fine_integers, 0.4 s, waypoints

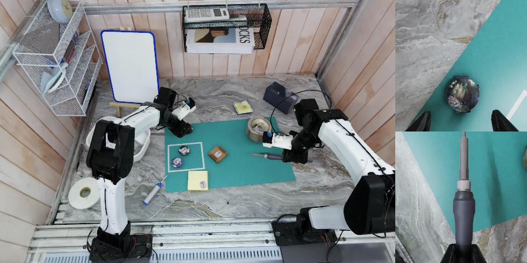R 228 -273 122, 7 18 -98, 93 -37 0, 15. L 443 83 47, 30 -41 -86, -80 -60 0, 63. Camera -141 43 871, 56 -2 -83, -7 -100 -2
22830,-27294,12229,-25054,-16941,-2371,1466,44327,8297,4737,25169,-12654,6927,6278

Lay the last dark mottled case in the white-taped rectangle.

22828,-27277,12217,-25045,-16949,-2362,16,45046,6952,5401,24623,-12811,7335,6410
